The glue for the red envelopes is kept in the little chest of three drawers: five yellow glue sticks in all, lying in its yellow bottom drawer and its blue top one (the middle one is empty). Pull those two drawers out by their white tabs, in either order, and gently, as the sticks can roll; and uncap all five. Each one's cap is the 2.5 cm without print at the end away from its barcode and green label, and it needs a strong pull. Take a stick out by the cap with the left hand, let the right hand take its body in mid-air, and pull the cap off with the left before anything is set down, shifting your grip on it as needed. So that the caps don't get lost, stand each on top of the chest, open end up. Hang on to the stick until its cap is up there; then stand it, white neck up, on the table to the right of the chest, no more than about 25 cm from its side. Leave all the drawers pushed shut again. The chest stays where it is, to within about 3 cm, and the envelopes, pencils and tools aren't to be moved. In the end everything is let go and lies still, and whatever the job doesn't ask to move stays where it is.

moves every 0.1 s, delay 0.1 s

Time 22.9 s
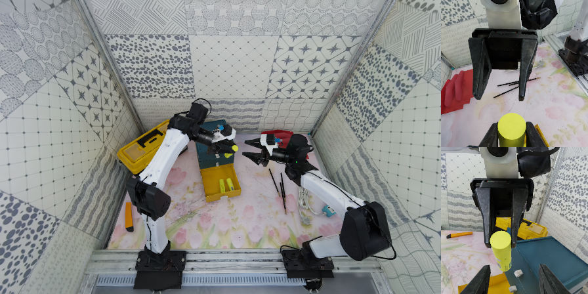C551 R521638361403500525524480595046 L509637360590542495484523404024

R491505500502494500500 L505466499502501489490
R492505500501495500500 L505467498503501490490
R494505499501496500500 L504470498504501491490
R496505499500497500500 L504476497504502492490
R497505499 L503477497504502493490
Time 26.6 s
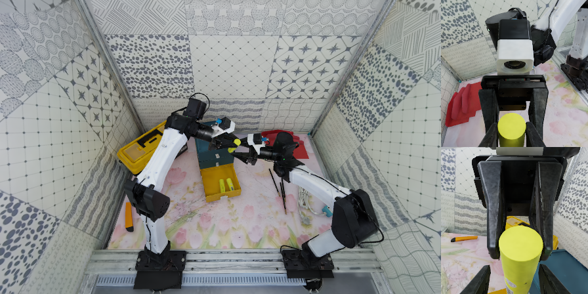C551 R510638362402498518518479596026 L511629360594533495486526404024

R500499501500501500475
R500499500500500500477
R500499500500500500477
R500499500500500500477
L500500501500500500523
L500500500500500500523
L500500500500500500520
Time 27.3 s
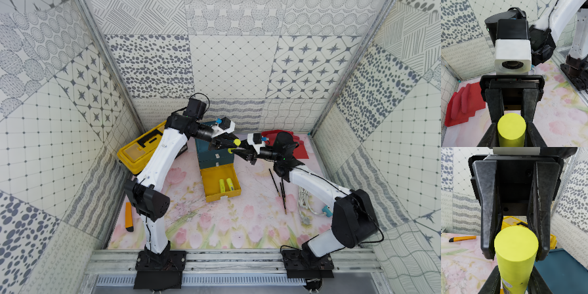C551 R510638362402499519519479596024 L511629360594533495486526404045

hold
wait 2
L490496501
L481493502
L482494502
R498494503500498503490 L483501497498500498500
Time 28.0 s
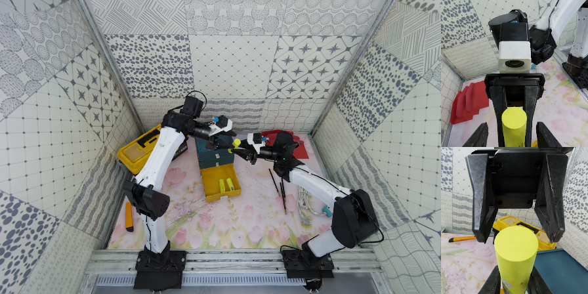C551 R510638362402499519519479596024 L506625362594533499488530405046

R496490505501496505490 L486506491496501496500
R496489505501496505490 L489505490496502495500
R496486503502495505490 L490493489501501493500
R497484500502494506490 L493485487504502491500
R497484500503494506490 L495486486503502491500
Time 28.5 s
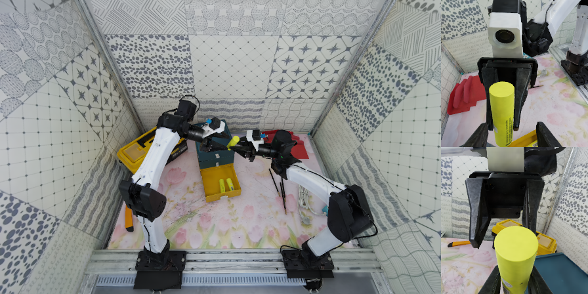C551 R508635365402494516517480596024 L501631361595533498490524404046

R497487500502495505490 L496487489503501492500
R497489500502495505490 L497490491502501492500
R497488500502495505490 L497492491501501493500
R497488501502495505490 L496491492501501493500
R498491500502496503490 L497490492501501494500
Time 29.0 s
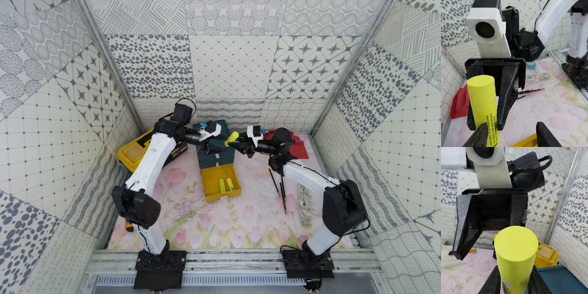C551 R506632366401488512514480597024 L500631359596528499491527404046

R500493498517499501490 L498490492480496495500
R501496497532502499490 L499490492459490497500
R501498497544505497490 L499491493442486498500
R500500498551507497490 L499491493434484499500
R500500498554507496490 L499491493430483500500
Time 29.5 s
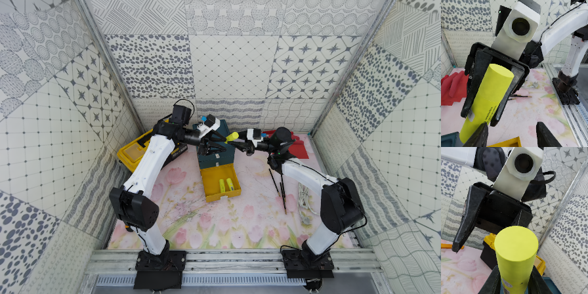C551 R506630366402485510516450585024 L500631359596528500505484401046

R500500499556508496490 L499492493428482500500
R500501499556508496490 L499492493426482500500
R500501499556508496490 L499492493426482500500
R500501499556508496490 L499492493426482500500
R500501500557508496490 L499492493426482500500
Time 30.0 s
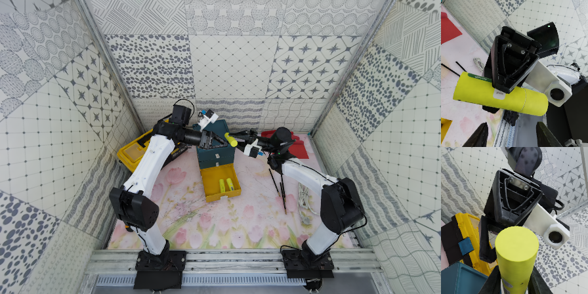C551 R506630366402483509519409536024 L500630358595531499526416452046

R500502500542506497490 L499492493446487499500
R500502500527503498490 L499492493467493498500
R500502499514501499490 L499492493483497498500
R500501499508500499490 L499492493492499498500
R500502499504500499490 L499492493496500497500
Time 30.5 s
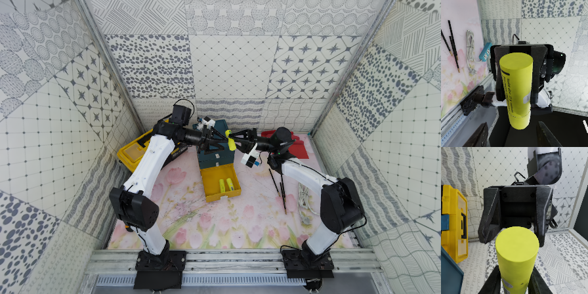C551 R506630366402483509518402502023 L500630358595531497531405497046

L499492493498501497500
L499493494
L499494496
L500497498
hold
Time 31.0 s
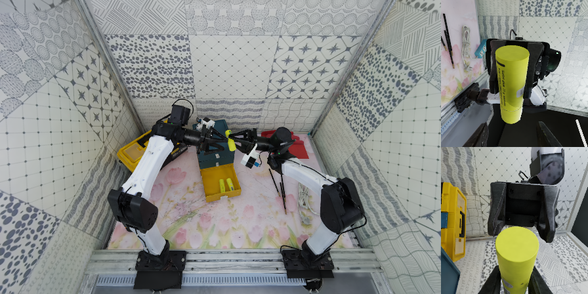C551 R506630366402483508517402499024 L500628356596529495528404499046

hold
hold
hold
hold
L510505498
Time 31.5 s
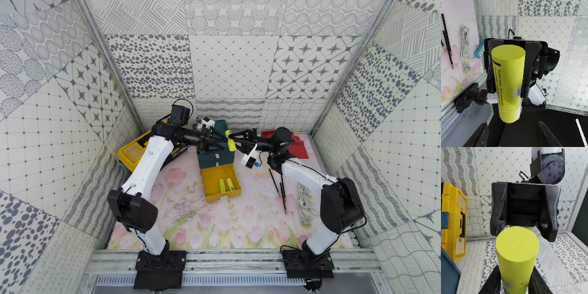C551 R506630366402483508517401499024 L500628356596528495528404499046

L520509496502500501500
L524509496
L526505499503499501500
L516501504503497501500
L508500507503497501500
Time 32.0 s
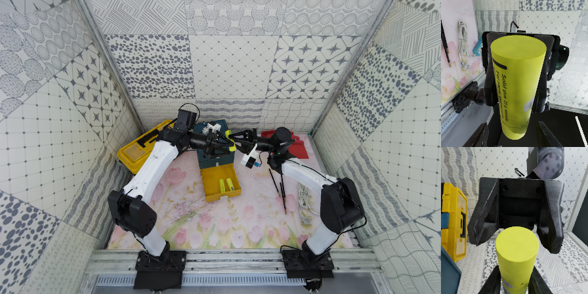C551 R506630366402483508517401500024 L506631353596528493528404498046

L504499507502497501500
L503500505502497501500
L502500504501497502500
L502501503501498502500
L502501502501499502460
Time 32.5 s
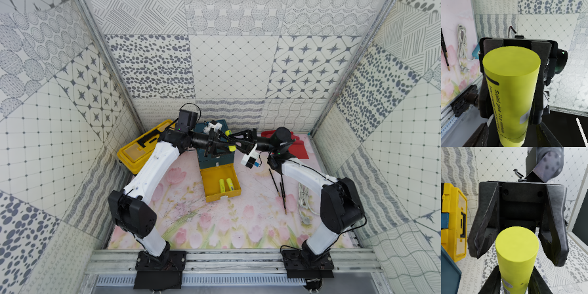C551 R506630366402483508517401500024 L507631355596528496528404498046

L502500501501499501460
L502499501501500501475
L501500501501500501477
L501500500501500500477
L501500501501500500477
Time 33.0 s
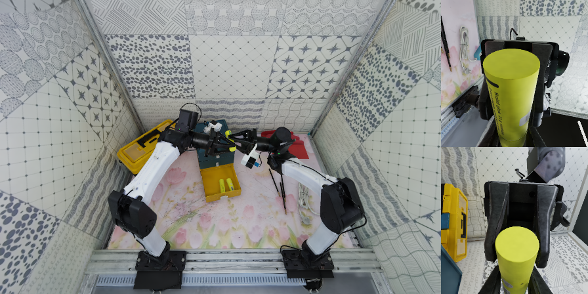C551 R506631366402483508517401500024 L507631355596529496529404498024

R500502512 L501499490
R501505522 L501498479
R501507532 L500497469
R503507542499503501490 L501494458499503498490
R506508549496507501490 L503491449497507497490
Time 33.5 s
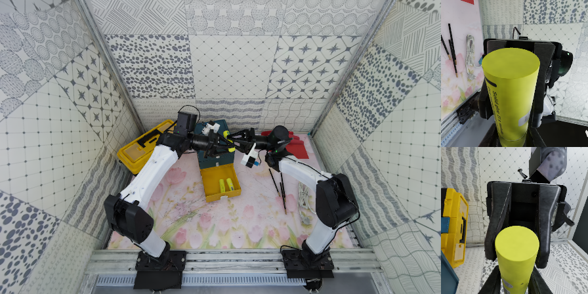C551 R504631366401484496517402495024 L506632355594533508533406496024

R510509555494511502490 L505489441495511496490
R513512559490514502490 L507488435492515495490
R515513560488517502490 L508489435490518494490
R517515564486520502490 L508488431489520493490
R514513545490513500490 L498488457493511494490
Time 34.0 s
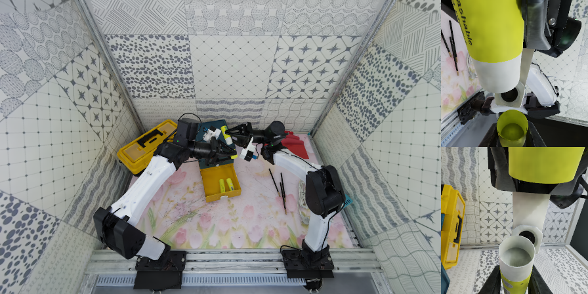C551 R506635380401483503517401498024 L509629341595531501531405493024

R503501523497506501490 L495499478494504497490
R497495512 L498507485493503499490
R497497512 L499508488493502500490
R498501513 L499504488495502499490
R498502513 L499502487496502499490
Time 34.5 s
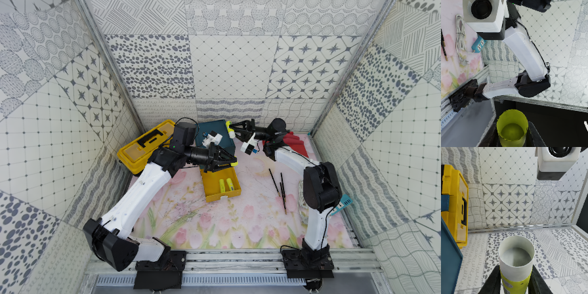C551 R507636386402483507517401500024 L508628336595530499530405495024

R499500510 L498502490497502499490
R499499506 L499503494497501499490
R500498505 L499504497497501500490
R500498504 L499505497496501500490
R500498504 L499504498497501500490
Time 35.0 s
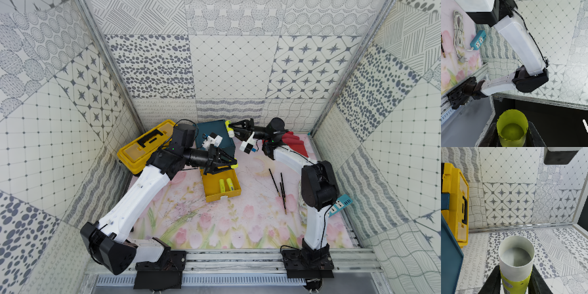C551 R507636387402483507517401500024 L507628334596529498529404495024

R499498504 L499504498497501500490
R499499504 L499504498497501500490
R500500503 L499503498497501500490
R500501503 L499502498
L500501498
hold
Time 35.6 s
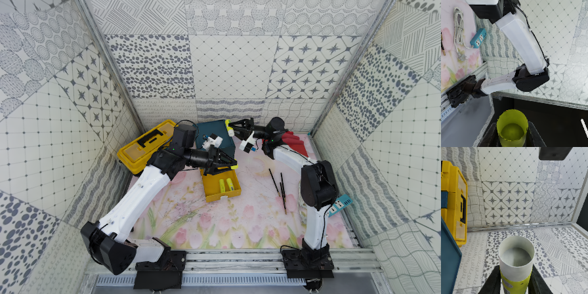C551 R506636388402482508518402500024 L507629333596529497529404496024

hold
hold
hold
R503501501495503501490 L499506514507500501490
R506502502490505503490 L498513528514499503490
R506503502489505503490 L499514529515500503490
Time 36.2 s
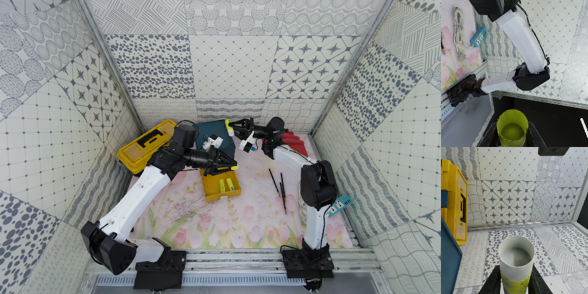C551 R507637389402482510518402503024 L507630334595530497529405493024

R508502501487506504490 L498515539518499504490
R509496500488507505490 L497513542522499504490
R510493498490507505490 L497509541522499504490
R511490498491508506490 L496511544523498504490
R513487497492508507490 L496512547524498505490
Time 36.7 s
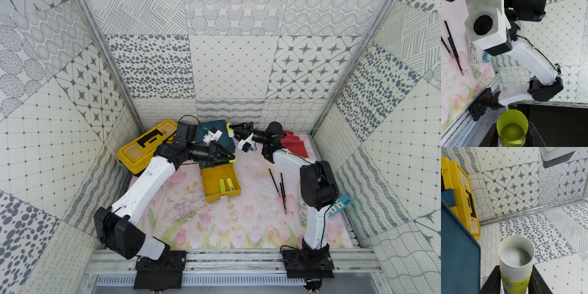C551 R508643392404483522521405521024 L506636347594533502533409476024

R512486497493508507490 L495512546523497505490
R513489499492508506490 L495511550524497506490
R513491501491508506490 L494511551524497506490
R513492501492508506490 L494509552524497506490
R513494502491508506490 L492511553524497507490
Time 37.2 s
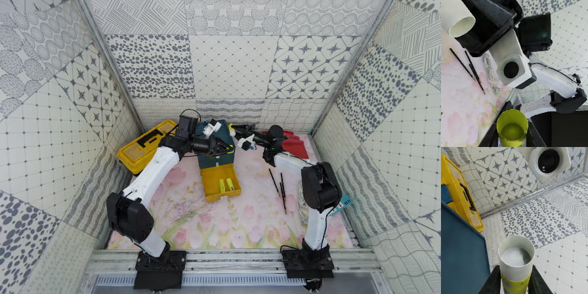C551 R510646394407483534528410533024 L505641362592537511538418458024

R514496503491508507490 L492511554524497507490
R514495503492508507490 L492510554524497507490
R514496503492508507490 L491511555524497508490
R514496504492509507490 L491512556524497508490
R514497504492508506490 L491511554523497508490
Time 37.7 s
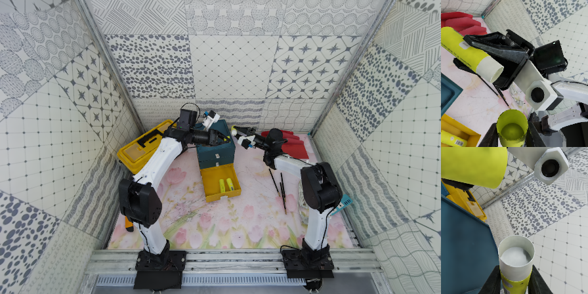C551 R513651398412485546537418543024 L502645379590539521544432441024

R514499506492508507490 L490512554523496508490
R514501507491509507490 L490513555524496509490
R513504507491508506490 L490512554523496509490
R513509509490509506490 L489513555524496510490
R513513511489509507490 L488514556524496510490
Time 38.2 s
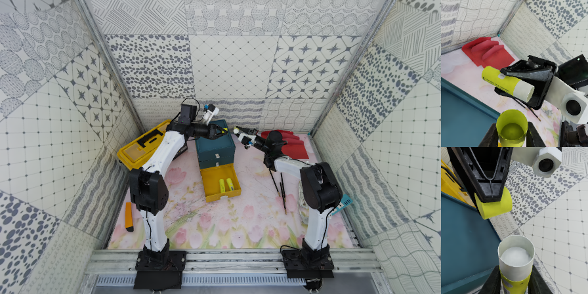C551 R516654402419487557546426549024 L500649395586540532549451429024

R513517511489508506490 L488513551522497510490
R513524514487508506490 L488515552523496511490
R513530516486509506490 L487517552524496512490
R512527514488508505490 L489515545521496510490
R512530516486509506490 L488519546522496512490
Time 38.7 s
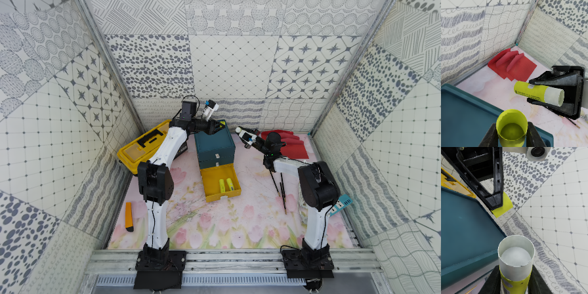C551 R520661408427491568557437553024 L497654410581540542554473420024

R513533518485510507490 L487521547524496513490
R515537522483511508490 L489523542523497512490
R515540524483512509490 L489527535519497511490
R512523517489509507490 L491520526514497508490
R512519518490509508490 L493520519509497505490
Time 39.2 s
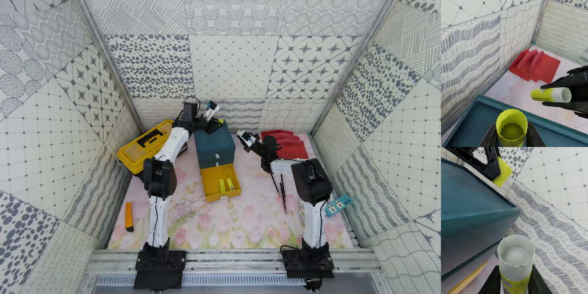C551 R524678416437503578568453557024 L495660419577539551556496417024

R512517519490509509490 L494523516506497504490
R510512516493507507490 L494523514504497503490
R511522517491508507490 L494520513503497503490
R511527518489509508490 L494518513504497502490
R508519516492507507490 L494516513503497502490
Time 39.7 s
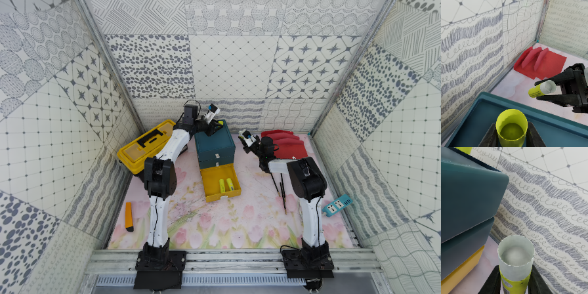C551 R527686422446510584577466554024 L495664420577538552556499417024

R509523516490508508490 L494517512502497502490
R511525517489509509490 L494513512503497502490
R509517514493507508490 L494513512503497502490
R510523514491508509490 L494513511502497502519
R510527514489509510490 L493512511502497502519
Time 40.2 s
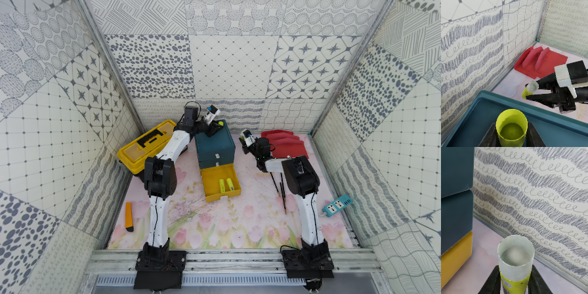C551 R530698428454518587585479549024 L495666420577538552556499417026

R510530516488510512490 L493511511502497502516
R511533515487511513490 L493512511502497502500
R510532510489509511490 L492504508501497502500
R508528507491508509490 L493495504
R505521504496504506490 L493478497499498501500
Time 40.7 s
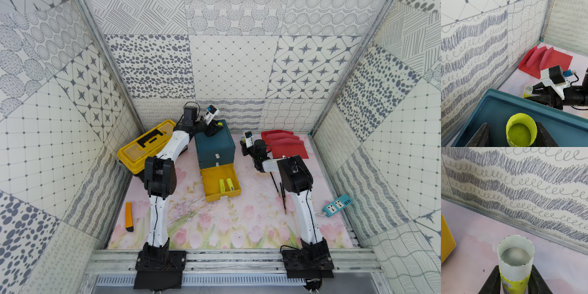C551 R533712432464529589592497539024 L493667422575538554558502419042

R503514503499502505490 L494462492498498500500
R501508502502500503490 L496454482497494500494
R500505501503500503490 L499451473495491499494
R501507500 L501453468493490499500
R501507499 L504453460493488498500
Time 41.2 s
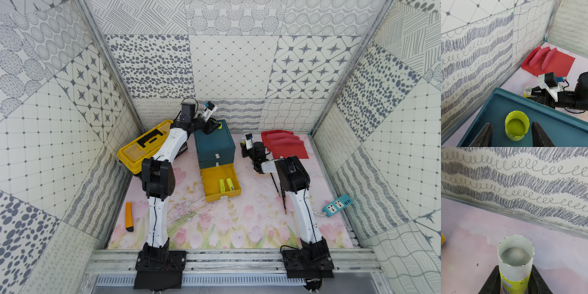C551 R533716433465528589593500536024 L491658419570542558564499423037

R501507499 L509459454492487498500
R501508499 L509468450490486499500
R501508498500499500523 L508475450490485500500
R501508498499499500523 L505482451490483501500
R501508498499499500520 L504489450489483502500
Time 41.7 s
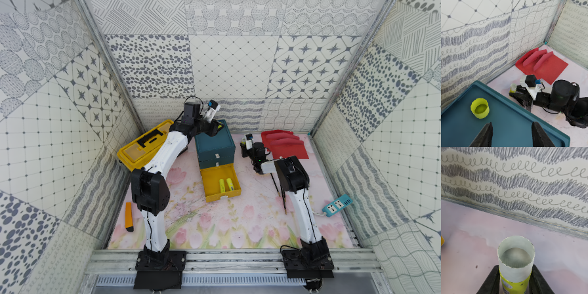C551 R533717434465528589593500536045 L496649402561548563574492434037

R501504498 L501489465493486501500
L499494466493486501500
R499498499 L499501463493485502500
R499498499 L500506456491484503500
R499498499 L501497465494488502500
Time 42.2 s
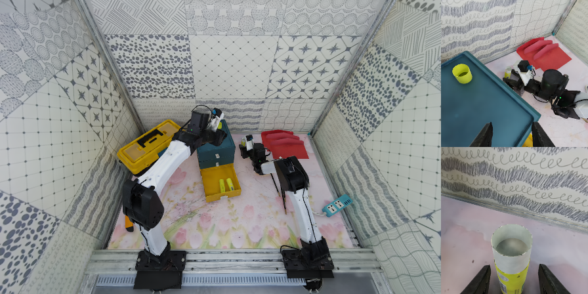C551 R534718434466529589593501536046 L499653387549559565584489447037

R501496492 L500497467495487502500
R504492486 L498504467495485503500
R505488484 L496510464493484504500
R506478483 L498514462493485505500
R507474481 L497516465493484505500
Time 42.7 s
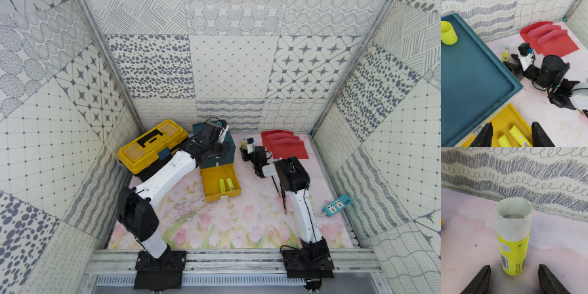C551 R536721428465531589593501536046 L503658375538567564590490458037

R508471481503499500500 L494518467493483506500
R505470490505499501500 L493522470493482506500
R501468499506499501500 L492525472493481507500
R498468504507499501500 L491529473493481507500
R498471503506499501500 L491533477493481508500
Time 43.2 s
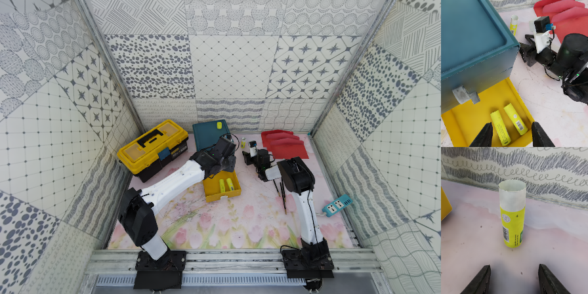C551 R538720422465533588593501536046 L505670363521576562596495474037

R498471503506499501500 L491540481493481510500
R498472503506499501500 L491545484492481511500
R498474504505500501500 L490548487492482512500
R499483503504500501500 L489546489493482512500
R499495501 L488542491494483511500
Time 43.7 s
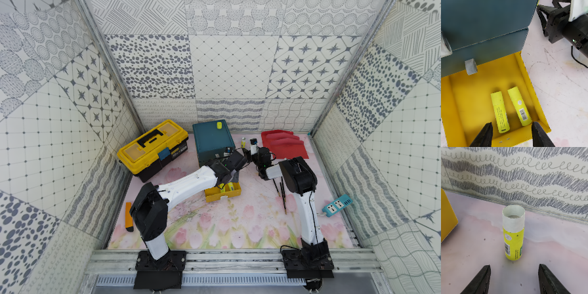C551 R538712423465528589593501537046 L505687358501583556600504492037

R500503500 L489529492496486509500
R500505499 L489523495497488508500
R500505499 L490517497498490507500
R500505500 L492516499499491507500
R500505500 L493513500499492507500
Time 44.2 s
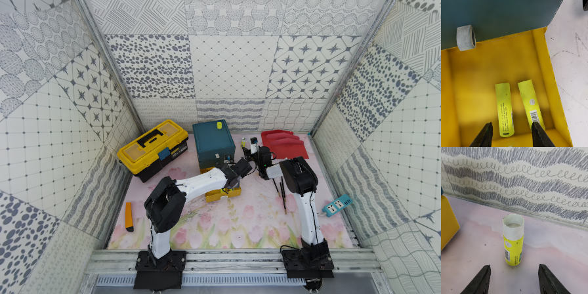C551 R538712423464527589593501537046 L504700357488586550599512504037

R500505500 L494508500500493506500
R500505500 L494503500500494505500
R500505499 L494501500500495505500
R500504500 L494501500500496506500
R500504500 L494503500500496506500
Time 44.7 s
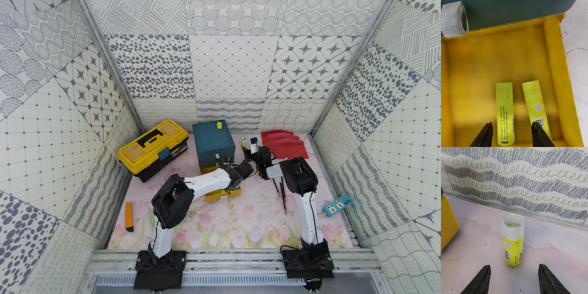C551 R538712423464527589593501537046 L504704358483586548599514509037

R500504500 L493504499500496506500
R500504500 L493501499500496505500
R500504500 L494497499501497505500
R500504500 L495494499501497504500
R500504500 L495493499501498504500
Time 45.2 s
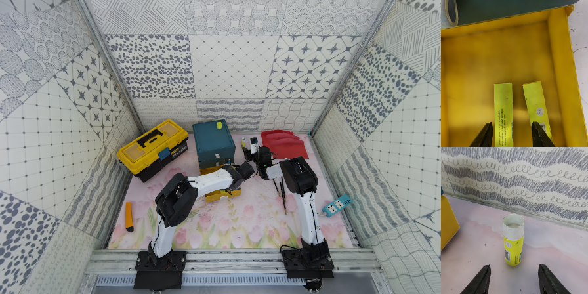C551 R538712423464527589593501537046 L504707358481586547598515511037

R500504500 L494494498501498504500
R500503500 L494495498501498505500
L494496498500499504500
L496497498500499503500
L498499498
